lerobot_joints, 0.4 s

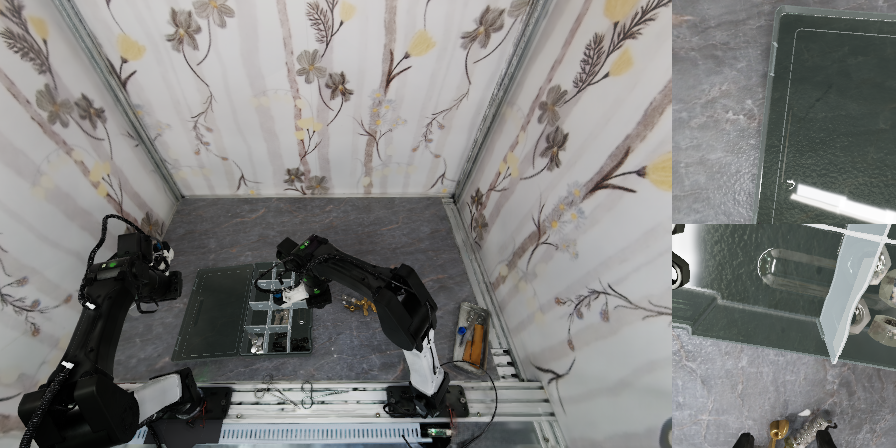R joints 50 113 94 -73 2 -53, 238 -25 99, 1 -6 -100, 97 23 0, 27. L joints 16 67 59 -64 3 5, 238 365 162, 32 5 -95, 16 -99 0, 20. Camera -130 -74 887, 64 0 -77, -1 -100 0
{"right_j1.pos": 50.0, "right_j2.pos": 112.8, "right_j3.pos": 94.5, "right_j4.pos": -73.2, "right_j5.pos": 2.3, "right_j6.pos": -53.2, "right_grip.pos": 29, "left_j1.pos": 16.2, "left_j2.pos": 66.8, "left_j3.pos": 59.3, "left_j4.pos": -63.6, "left_j5.pos": 3.1, "left_j6.pos": 4.7, "left_grip.pos": 22}

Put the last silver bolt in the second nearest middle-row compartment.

{"right_j1.pos": 42.2, "right_j2.pos": 108.0, "right_j3.pos": 88.4, "right_j4.pos": -70.1, "right_j5.pos": 0.4, "right_j6.pos": -37.7, "right_grip.pos": 29, "left_j1.pos": 16.2, "left_j2.pos": 66.8, "left_j3.pos": 59.3, "left_j4.pos": -63.6, "left_j5.pos": 3.1, "left_j6.pos": 4.7, "left_grip.pos": 21}
